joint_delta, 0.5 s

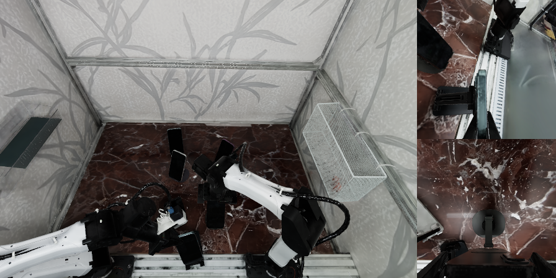R joints 47 93 73 -68 3 47, 208 -96 129, 7 0 -100, -2 -100 -1, 94. L joints -64 49 34 -26 25 -8, 52 30 176, -9 -79 -60, -90 -19 39, 8. Camera -116 -47 886, 64 -2 -77, 0 -100 2

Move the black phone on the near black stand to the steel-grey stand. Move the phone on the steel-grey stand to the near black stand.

R503466591378497504501 L477597496543475497492
